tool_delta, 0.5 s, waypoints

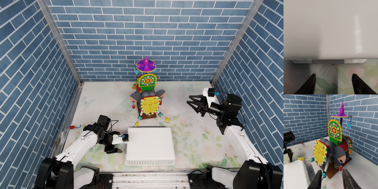R 265 581 450, -87 5 50, 50 0 87, 34. L -111 816 291, 57 82 1, 0 1 -100, 62. Camera 882, 1 77 64, 100 -1 0

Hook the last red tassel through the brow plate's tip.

R500500500500500500501 L502501500500501500501
